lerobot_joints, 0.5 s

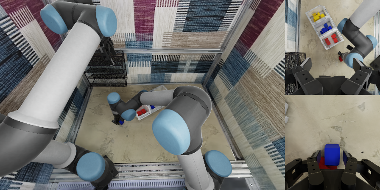R joints -189 -59 101 -133 -90 167, 335 223 38, 0 0 -100, -85 53 0, 48. L joints -155 -96 75 -75 -105 67, 440 199 520, 0 -28 -96, -100 0 0, 85. Camera -106 57 884, 63 -1 -77, -2 -100 -1
{"right_j1.pos": -188.9, "right_j2.pos": -58.9, "right_j3.pos": 101.1, "right_j4.pos": -132.5, "right_j5.pos": -90.2, "right_j6.pos": 167.5, "right_grip.pos": 56, "left_j1.pos": -154.7, "left_j2.pos": -96.1, "left_j3.pos": 75.1, "left_j4.pos": -75.3, "left_j5.pos": -104.9, "left_j6.pos": 66.6, "left_grip.pos": 100}

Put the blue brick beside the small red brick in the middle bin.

{"right_j1.pos": -189.0, "right_j2.pos": -59.0, "right_j3.pos": 101.4, "right_j4.pos": -132.4, "right_j5.pos": -89.9, "right_j6.pos": 167.9, "right_grip.pos": 0, "left_j1.pos": -154.7, "left_j2.pos": -96.1, "left_j3.pos": 75.1, "left_j4.pos": -75.3, "left_j5.pos": -104.9, "left_j6.pos": 66.6, "left_grip.pos": 100}
